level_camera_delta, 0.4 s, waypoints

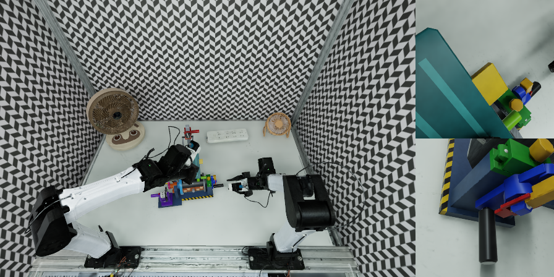R 96 809 394, -85 50 19, -10 -50 86, 33. L -59 676 400, 44 73 53, 82 -9 -57, 0. Camera 871, -1 77 64, 100 1 0

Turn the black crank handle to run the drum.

R500500500500500500501 L455478477499502501500
